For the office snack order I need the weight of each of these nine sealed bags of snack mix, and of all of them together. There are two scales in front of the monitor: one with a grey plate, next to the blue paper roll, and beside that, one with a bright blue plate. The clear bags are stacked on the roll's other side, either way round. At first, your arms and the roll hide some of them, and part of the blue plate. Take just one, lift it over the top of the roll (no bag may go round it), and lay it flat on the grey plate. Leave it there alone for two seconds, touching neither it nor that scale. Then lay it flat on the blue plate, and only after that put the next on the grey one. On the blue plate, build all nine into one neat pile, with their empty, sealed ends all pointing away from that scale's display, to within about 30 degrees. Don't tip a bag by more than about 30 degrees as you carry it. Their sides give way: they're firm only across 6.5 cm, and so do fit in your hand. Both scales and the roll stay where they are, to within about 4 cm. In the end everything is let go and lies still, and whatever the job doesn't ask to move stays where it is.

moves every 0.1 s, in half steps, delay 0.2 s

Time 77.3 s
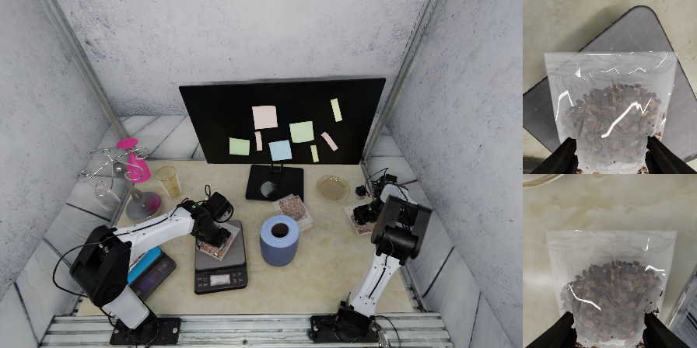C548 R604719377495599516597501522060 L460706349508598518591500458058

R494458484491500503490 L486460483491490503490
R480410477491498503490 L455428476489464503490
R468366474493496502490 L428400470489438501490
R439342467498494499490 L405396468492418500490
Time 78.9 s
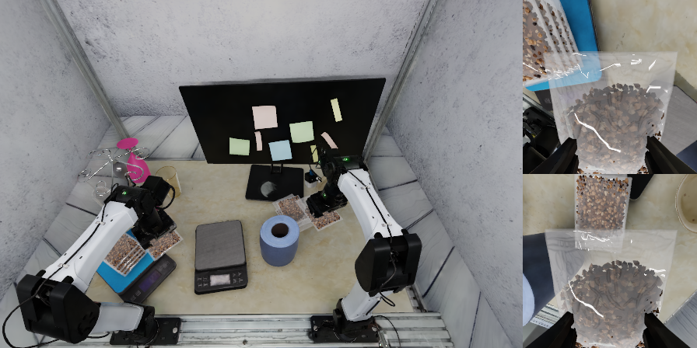C548 R546675359492599509589503546060 L415681338489599510566500575057

R370450438511504499490 L339502481503494511490
R400460451510504501490 L378512489500504506490
R425474465509504498490 L412516495499506504490
R467484484507508498490 L458510500500510500490
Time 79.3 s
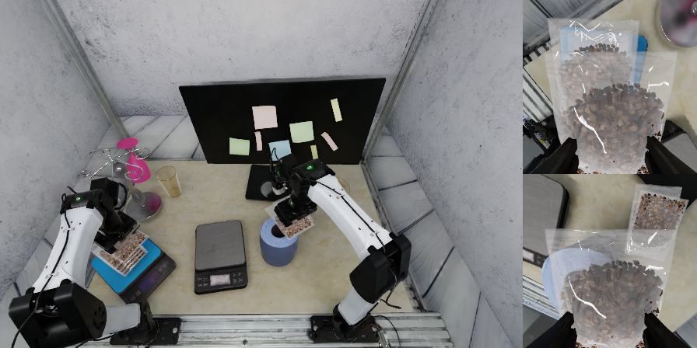C548 R524670350491599510585503553060 L391679335484598509547499588057

R493482496507510498490 L487502500500510500490
R508480502509510498490 L500496500502508501490
R508476502508506500490 L503494497
R506478500508504500490 L503494497
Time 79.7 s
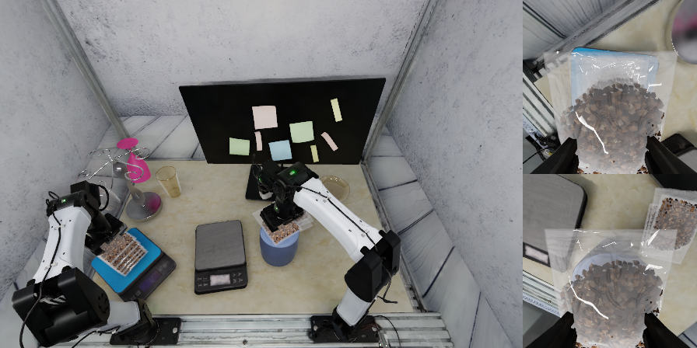C548 R513670345491599510584502554060 L379682335483598508548501588057

R506478500508504500490 L504494495
R506482500508504500490 L504494495
R505484497506502502490 L504494495
R503484497 L504494495
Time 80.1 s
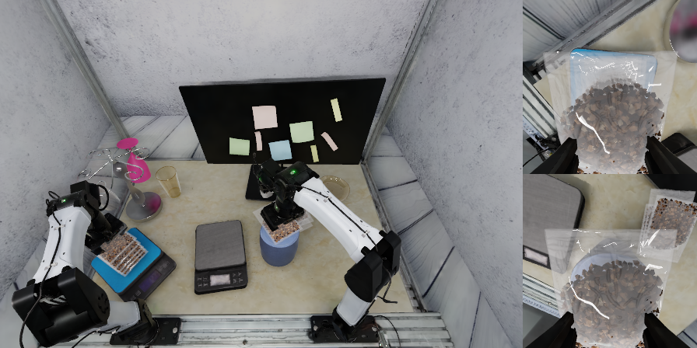C548 R514669346492599511585501552060 L379682335483598509550501587057

R501486496 L504496495
R501488498 L501498496
R501494498
hold
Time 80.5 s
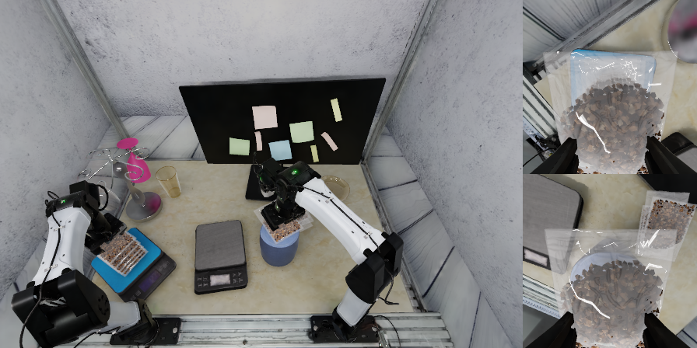C548 R514667346492599513586500551060 L379681335483598510550500587057

hold
hold
R479502502 L503512497
R458502502 L507524496
R415506504498496499490 L505522497
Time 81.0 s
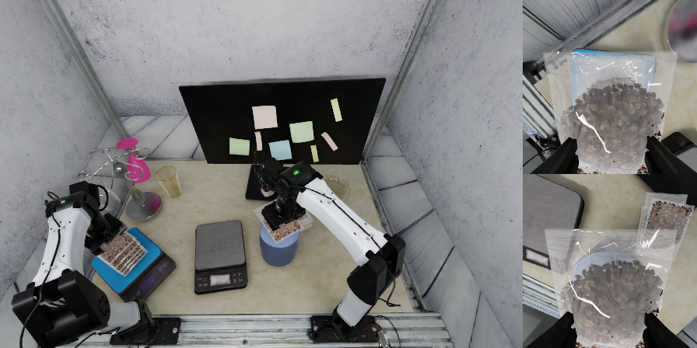C548 R514667345491599514586500551060 L379681335483598510550500587057

R384518509497494497490 L500510506
R362532513495492496490 L497502510
R356538513497490497490 L498502508
R356544513499488498490 L498502508502498501532
